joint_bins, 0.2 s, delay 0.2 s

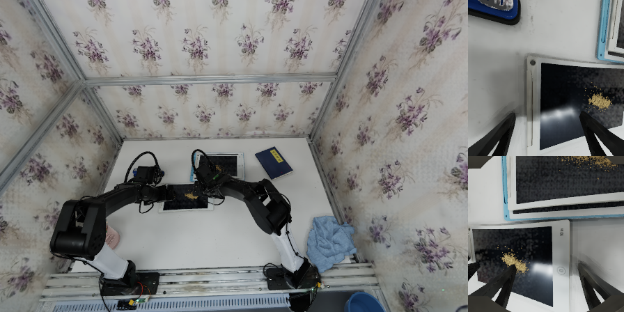R joints 43 123 86 -27 3 46, 367 37 28, 36 27 -89, 1 -96 -29, 90. L joints -6 96 50 -21 11 -15, 350 233 26, 37 -22 -90, 5 -96 26, 90. Camera -125 -70 894, 63 -3 -77, -3 -100 1

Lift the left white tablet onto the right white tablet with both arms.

129 131 132 128 128 130 255 125 129 130 128 128 125 255
